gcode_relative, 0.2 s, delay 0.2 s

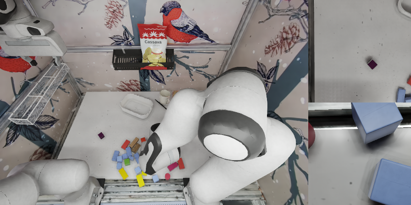R 144 -78 56, -19 0 -98, 2 100 0, 45. L 339 353 578, -3 0 -100, -1 -100 0, 77. Camera -120 -58 881, 65 0 -76, -1 -100 0

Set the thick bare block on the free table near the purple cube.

T1 G91 G1 X0.0 Y0.0 Z0.0 A0.1 B-0.1 C-0.1 S48.6
T2 G91 G1 X0.0 Y0.0 Z0.0 A0.0 B0.0 C0.0 S78.0
